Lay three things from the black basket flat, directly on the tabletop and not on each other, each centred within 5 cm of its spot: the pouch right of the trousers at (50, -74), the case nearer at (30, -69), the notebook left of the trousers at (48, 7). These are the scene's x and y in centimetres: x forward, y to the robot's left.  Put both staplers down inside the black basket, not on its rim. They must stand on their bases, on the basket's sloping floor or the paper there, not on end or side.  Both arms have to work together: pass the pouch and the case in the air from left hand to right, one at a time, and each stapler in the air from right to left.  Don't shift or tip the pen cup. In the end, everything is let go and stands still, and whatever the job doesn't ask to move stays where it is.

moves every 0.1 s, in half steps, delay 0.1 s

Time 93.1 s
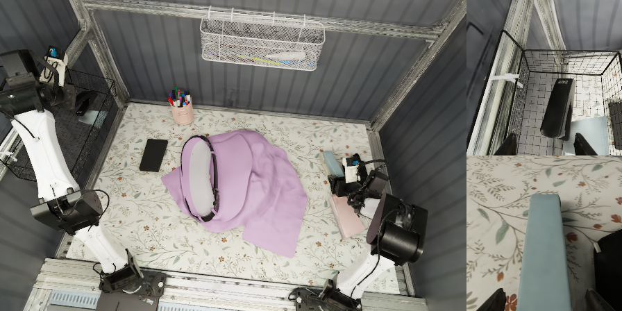C558 R612732376482556581598503519066 L386644397482563576596528499045

R500492514505500495500 L503526492487498494500
R500488514505500495500 L503530494487498494500
R500488514503500496500 L501530494489498493500
R500490512 L501528494489498495500
R500490512 L501526494491498495500
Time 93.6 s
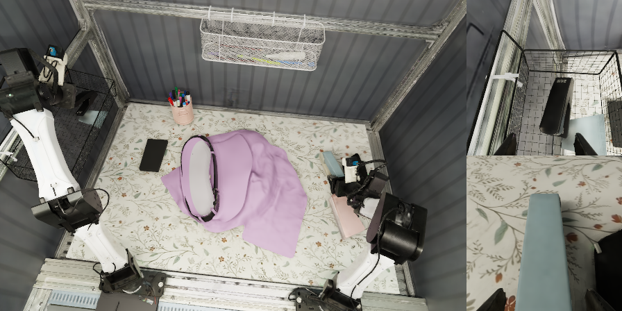C558 R612732377483555582598502519066 L386644396483564575596528498045

R499492508504500498493 L501524496491498495500
R501496506502500498493 L501520496494498497500
R502496504502500498486 L500508498
R502498502502500500486 L500506498
R500500500500500500486
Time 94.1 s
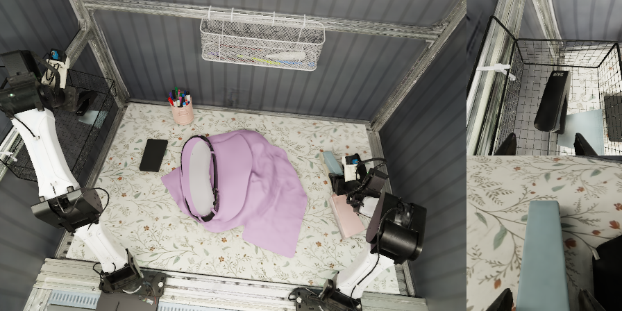C558 R612731378484555582598500519048 L387648396484567572597525498045

R500500500500500500486 L500496498
R500500500500500500486 L500488498
R500500500500500500486 L500484500
R500500500500500500486 L500486500
R500500500500500500493 L500486500
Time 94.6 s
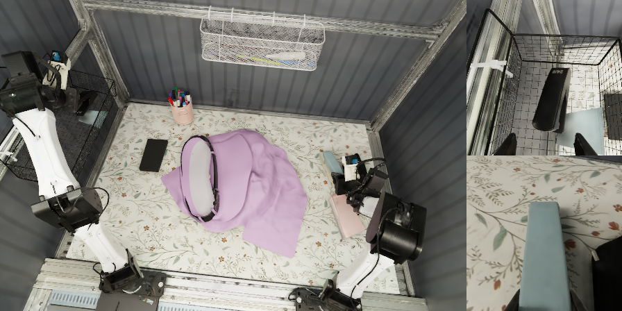C558 R612731378484554582598500519033 L387649396484568571597525498045

R500500500500500500493 L500486500
R500500500500500500493 L502488498
L502488498
L501490496
L500494498
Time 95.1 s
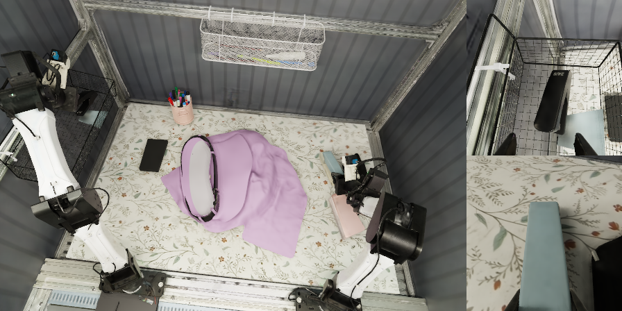C558 R612731378484554582598500519033 L387648396484567572597526498045

L500496498
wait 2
R500488498 L519500494498508498500
R500474498 L539502489496516497500
R498446496 L568506481493528495500
R495418495 L590512475491538493500
R485396494502494500490 L599522471487544494500
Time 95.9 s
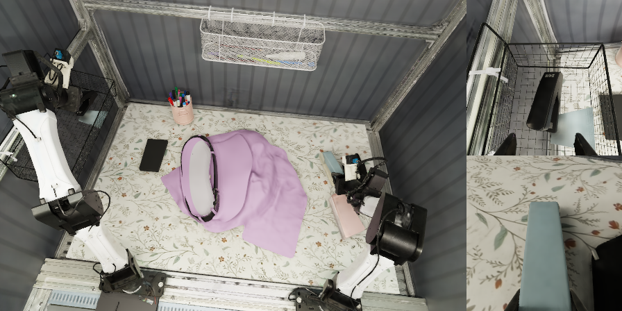C558 R612729376484558580598502519033 L393646394490567574596526490045

R476378499508488499490 L601532471485546492500
R458378505512480497490 L599540473483546492500
R442388501512472498490 L599546471483546490500
R423404500510464499490 L599544471483546492500
R411414497510460501490 L599542469483546492500
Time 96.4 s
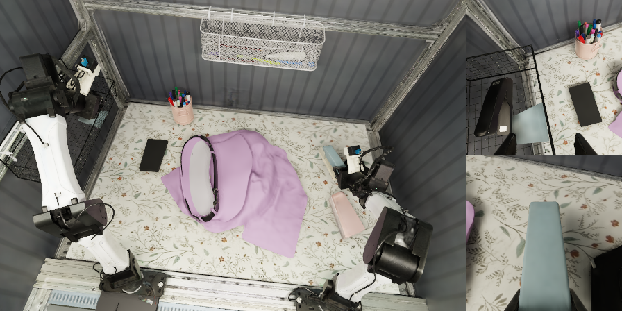C558 R606714376478559578597502525033 L411648390510571570591523465045

R405416498512456500490 L599540469485546492524
R403414498514454500490 L599544467485546492524
R403412498516454500490 L596548466483546490513
R403410498518454502490 L596546466483544492500
R401410496518454502490 L594548466485544492500
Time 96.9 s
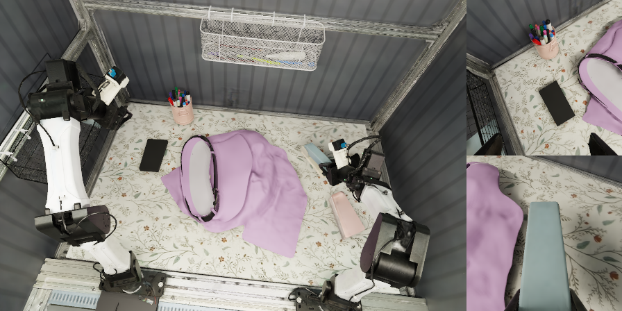C558 R589708376461560570589504546033 L429653386528574561579519441070

R401412494517452504490 L594552464483544492500
R400414492517452504490 L592552464485544490500
R398418491517452504490 L591550466485542490500
R398426489515452506490 L590552464485542490500
R398432487513452506490 L591548466485542492500
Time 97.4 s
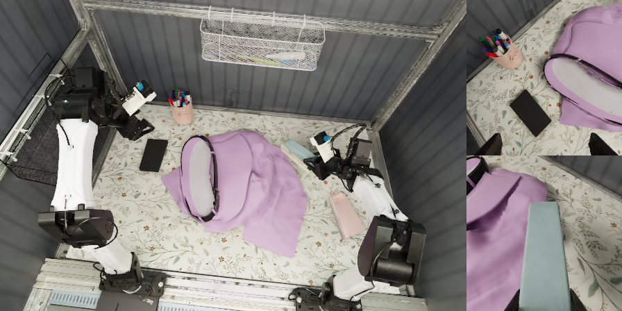C558 R572700376446559560575502566033 L446661381544577547562512422070

R398438489511452507490 L590548464487542492500
R400446488509452509490 L588548465487542492500
R399452484507452509490 L589552467485542492500
R399454482507452509490 L587550469485542494500
R399452481507452509490 L589552473483542494500
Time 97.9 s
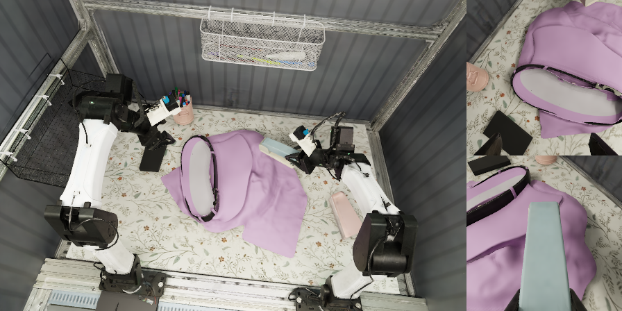C558 R554694377433559545557501582033 L463666375554577533541510409070

R399450481507452511490 L590562477479544495500
R401450480505452511490 L590568481477544497500
R401452478503452512490 L588562481480546499500
R402452476503452512490 L572544481484538498500
R402452472502452514490 L556532481485532496500
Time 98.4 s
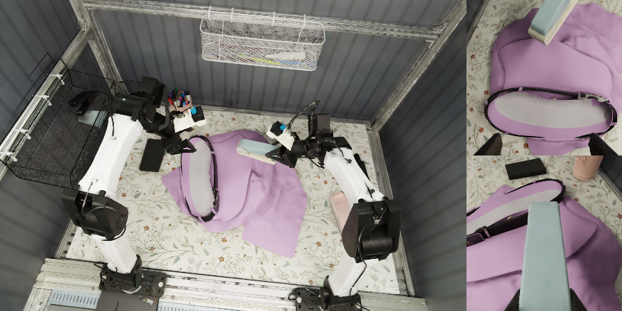C558 R536691377424559528534500594033 L480673373560579514516506401070

R403452470502452514490 L532526482483520496500
R409454469500454514490 L518524484483514496500
R433460468500462514490 L510526485482508498500
R443462467498466514490 L508526483482508498500
R451462466496470515490 L508526485482506498500
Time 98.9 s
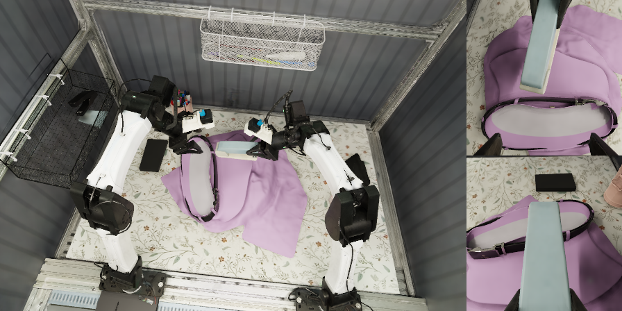C558 R520688377420559511513499599033 L483673373561579511509507401070

R452460470496472515490 L508526487482506498500
R456460469496474515490 L509524489486504498500
R462464467496476515490 L505514491490504497500
R468464468496478517490 L503502492
R472466469496480517490 L501502494
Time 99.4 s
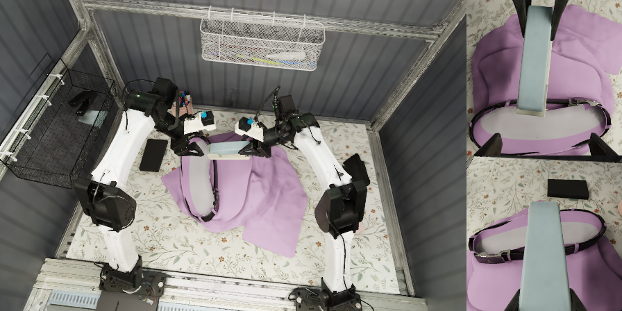C558 R514687376420560504504499600033 L484676371562578504507500400070

R470464472496482517490
R468464474496482517490
R468462472494482517490
R474464473494484517490
R482466472494486517490
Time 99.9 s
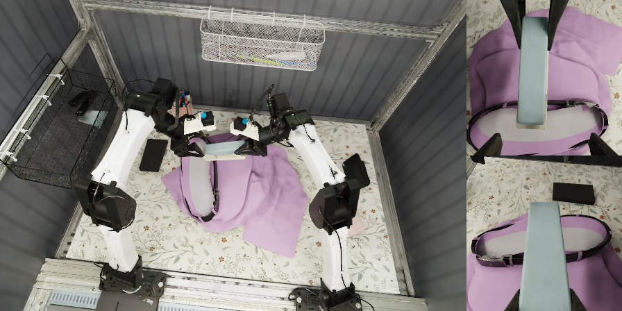C558 R510686376420560500499499600033 L485676371562578503506499400070

R488468471494488517490
R489466473496488517490
R489466475496488517490
R487466477496490517490
R487468479496490517490
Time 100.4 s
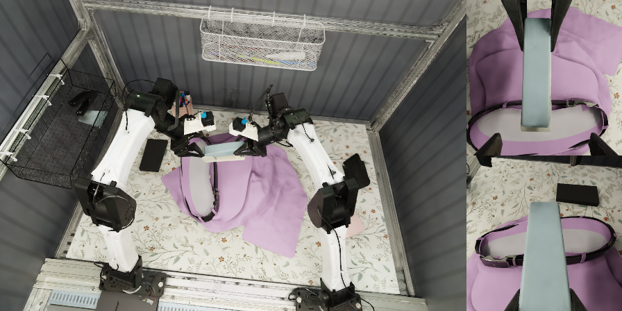C558 R510685375419559497496499600033 L484676371562578503506499400070

R490476483496492513490
R492480487497494510490
R495488493499498506490
R498498496
hold
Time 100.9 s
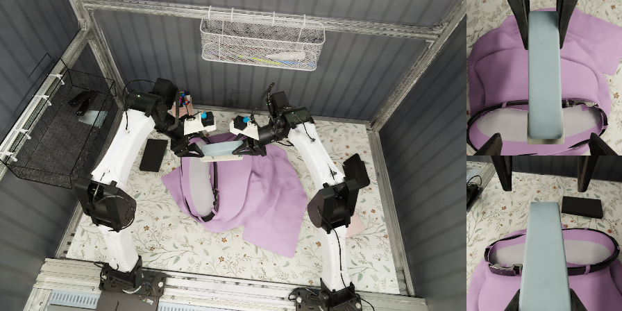C558 R509682373416554494493500600033 L484676371562578503506499400070

hold
hold
hold
hold
R500494500
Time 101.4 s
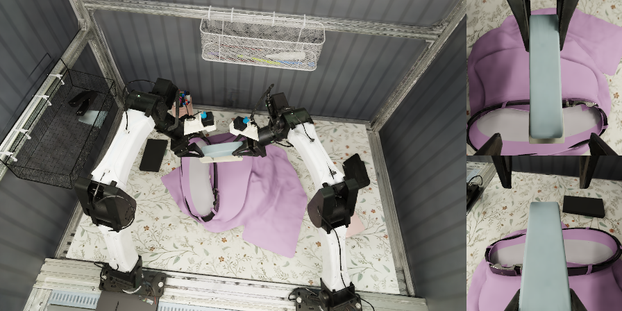C558 R509683373416554493493501600033 L484676371562578503506499400070

R502494500
R502494500
R502494500
R502494500 L506510501
R502494500 L512520500500498502500
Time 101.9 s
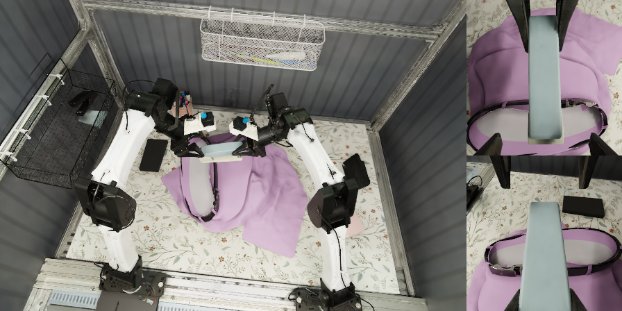C558 R508683373416554494493501600033 L484677371562578503506498400070

R502494500 L522532501
R502494500 L529530504506496501500
R502494500 L527520509510496501500
R502496500 L520502512514494500500
L516488514516494498500
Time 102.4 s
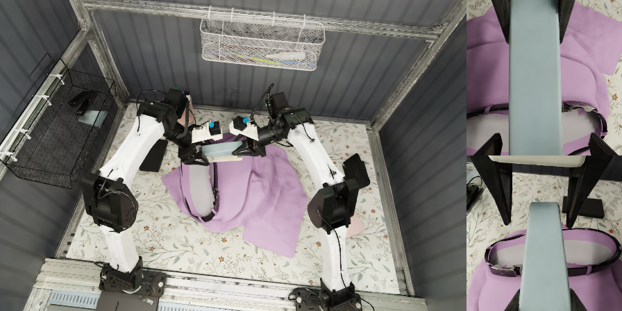C558 R509682373416554494493501600033 L489688369560580498506493400070

L512484513516494498500
L511482509516496498500
L511482507514496496500
L509478505514498496500
L509478505514498496500
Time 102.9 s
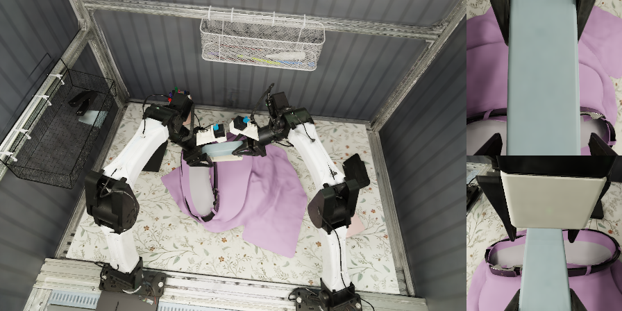C558 R509682373416554494493501600033 L491691370560580499507494400070

L509478505514498498500
L506476503514498498500
L504472503512498498500
L501468504512498497500
L499468504512498497500
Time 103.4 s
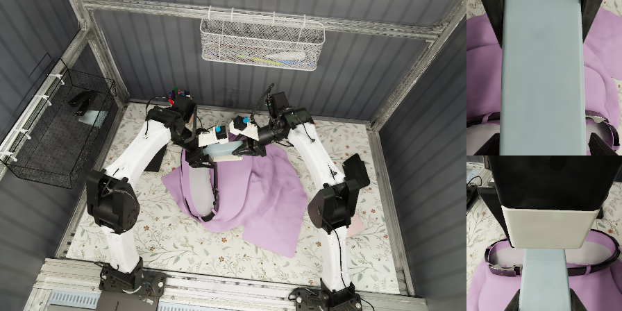C558 R509682373416554494493501600033 L493693370560580500507494400070

L501468504512498497500
L501468504512498497500
L499470504512498497493
L500478502508498499493
L500492502504498499486
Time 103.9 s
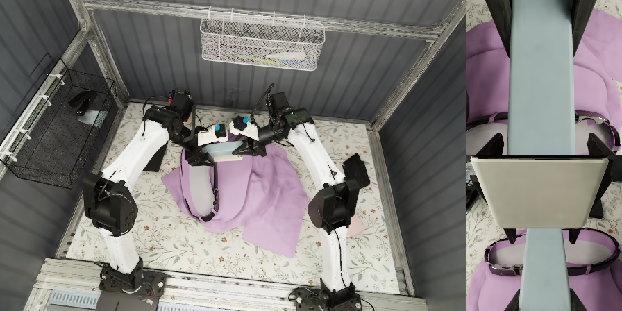C558 R509682373416554494493500600033 L493688371561579504508499400063

L500502502500498502486
L500504502500500502486
L500504500498500500486
L502504500498500500486
L502504500498500500486
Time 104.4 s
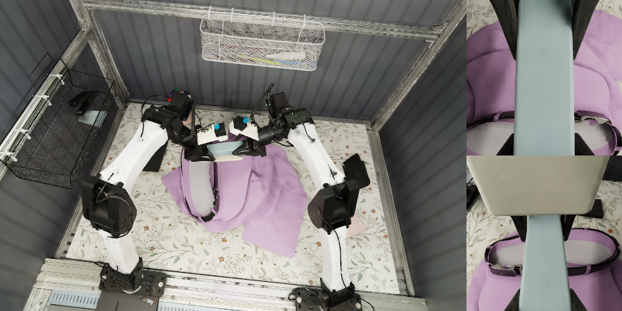C558 R509682373416554494493501600033 L492688371561579506509501400040

L502504498498502500486
L502502498498502500493
L502502498498502500493
L502502498498502500493
hold
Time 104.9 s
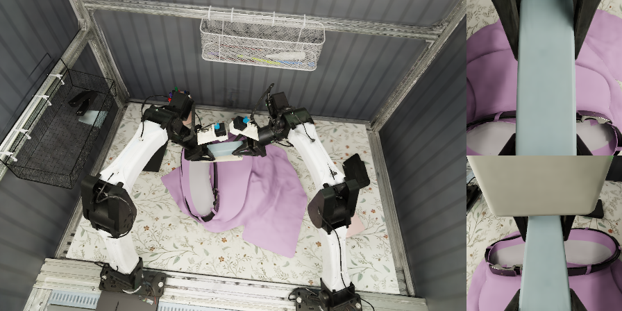C558 R509682373416554494493501600033 L492688371561579506509501400039

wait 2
R500500500500500500538
R500500500500500500538
R500502500498500500523
R500504500 L501492508505500495490
R500506500 L501488508505498495490
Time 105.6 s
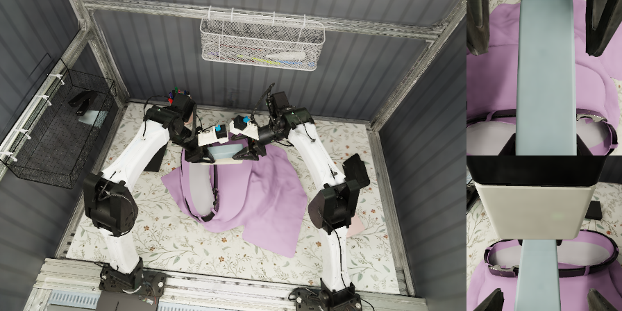C558 R508681373416554495493500600069 L492690370559580502508497400039

R502506500 L501488508505498495490
R512496500 L503490506505500495490
R524486501 L501490504
R547476502498504498500 L484480500503492496490
R567480506496508499500 L467472494503484496490
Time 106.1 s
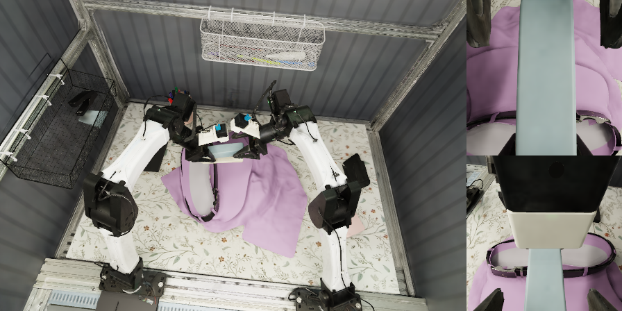C558 R510676373415553496494497600069 L493689371560580504508499400039

R586494507492518497500 L444458489503474496490
R589490503494522497500 L430444487503468496490
R589484499498526498500 L424440489505464495490
R585480503502530500500 L422446490504462498490
R586486509502532500500 L422456488500462500490
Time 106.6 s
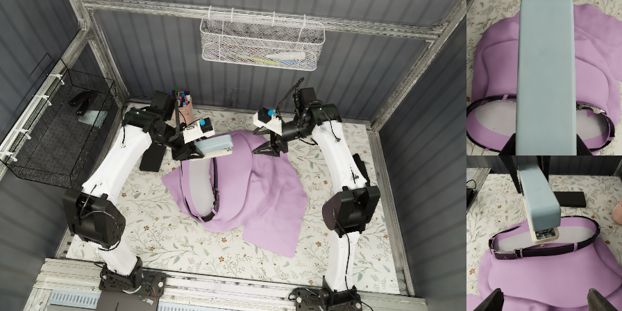C558 R529673374416553507508501600069 L480680370561577518526502403039

R587494515500534498500 L422460488500462500490
R571500519500530498500 L420462486498460500490
R557506517498524496500 L417464482498460500490
R532510512498516496500 L417462484498460502490
R517514510497510494500 L419464484498460502490
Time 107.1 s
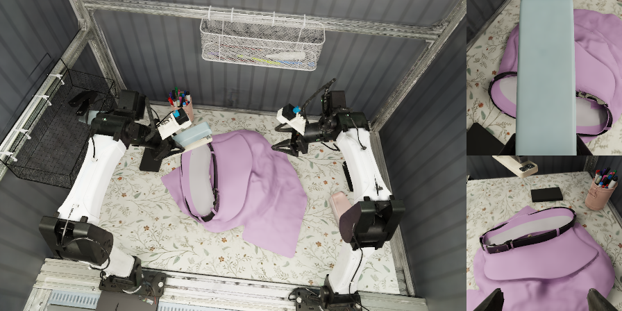C558 R542669375417552521524500597069 L465669368557575535548505412039

R509518507497506494500 L419464484498460502490
R509516507497506494500 L418460486500460502490
R509516507497506494500 L416454486502460502490
R509516507497506494500 L416450488504460501490
R509514505499504494500 L416450486504458501490
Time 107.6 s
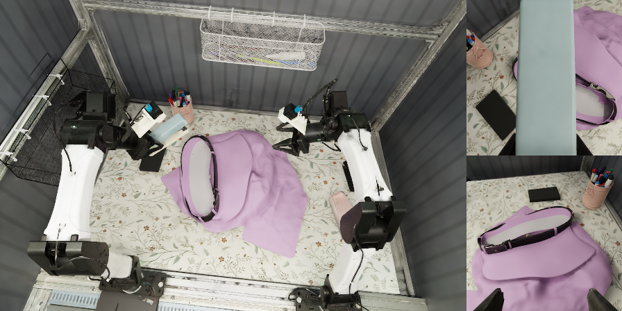C558 R542670375417552521526501597069 L449662366547574548567504426039

R506510503 L415454484504458501490
R504504501 L413458485504458501490
L411460485504458501490
L412462487504458501490
L412462487504458501490
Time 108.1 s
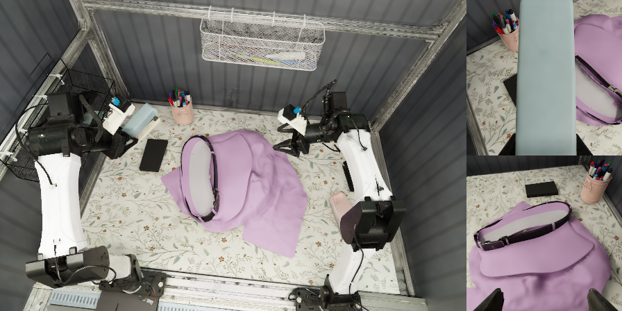C558 R543671376419554523527500596069 L432655364534572560584505446039

L412464487504458503490
L411466485504458503490
L410472487505460505490
L408476489503462508490
L404480494500468512490
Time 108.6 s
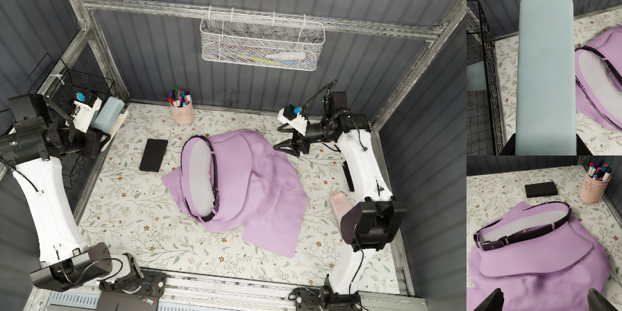C558 R543671376419554523527500596069 L415649361518571568595506469039

L403486500496474517490
L399500511491482521490
L399514515483490524490
L405532514481498527490
L413546513479504527490
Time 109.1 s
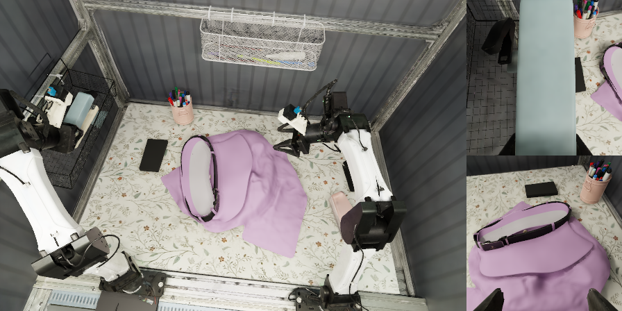C558 R543671376419554523527500596069 L398647363503574567597515479039

L434568504483504522490
L448578505488504518490
L464582503494502513490
L472566504502498514490
L476538505508498515490
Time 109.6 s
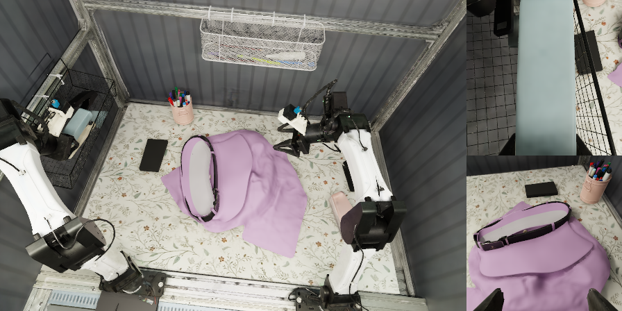C558 R543671376419554523527500596069 L391666363504582557595514474039

L477520507512498517490
L479508509510498515490
L479506509507496511490
L481498506507496509490
L482496504505496509490
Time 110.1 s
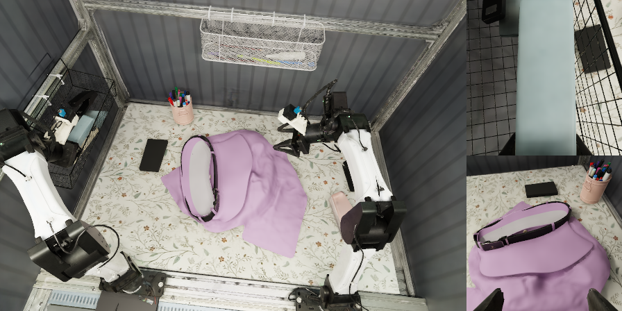C558 R543671376419554523527500596069 L390670363501580560595519474039

L486496500503496508490
L486496500503496508490
L486498500503496508517
L486498500503496508517
L488498498501496506513
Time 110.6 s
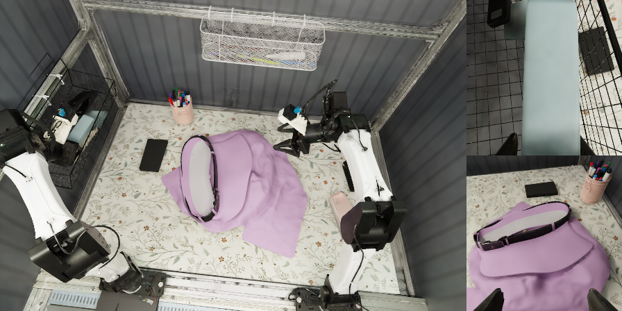C558 R543671376419554523527500596069 L389668364498578563594522475055

L493510493
L493516495494498499500
L493516495492498499500
L497502494494498499500
L501488496494498499500
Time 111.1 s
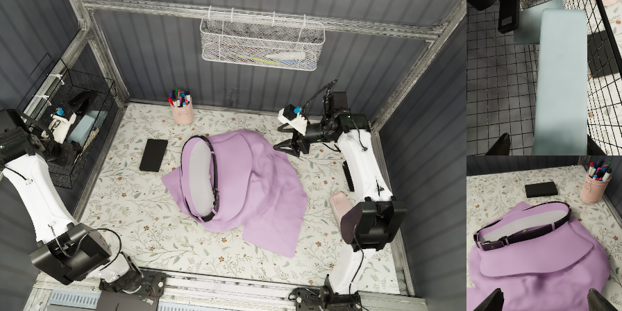C558 R543671376419554523527500596069 L389668364497577564594524475056

L509460491
L515440490
L517446490
L521458487495502495500
L522474485493502491500
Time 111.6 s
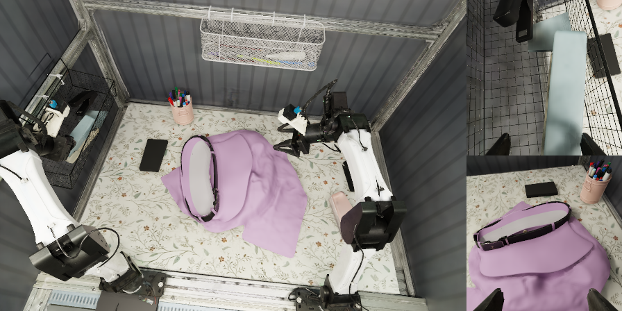C558 R543671376419554523527500596069 L389657362493576564593527477056

L523478487491502491500
L523482487493502491500
L521486489493502491500
L517496492493502491500
L517498494493502491500
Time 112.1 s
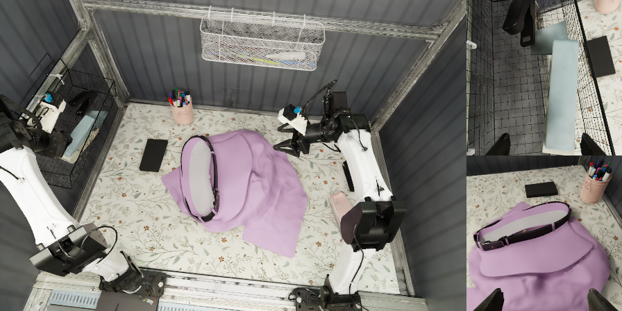C558 R543671376419554523527500596069 L390651360494577564594527477056

L518498496493502491500
L518492496495502493500
L518490496495502493500
L515492494495502493500
L514498496495502493500
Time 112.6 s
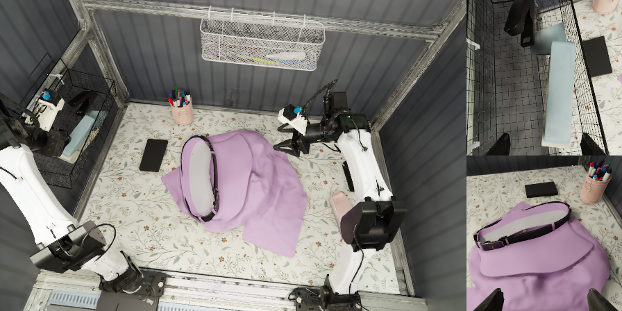C558 R543671376419554523527500596069 L391648359494577563594527477056

L514504498495502493500
L514508500495502493500
L512506502495502493500
L512506500495502493500
L510506503497502492500
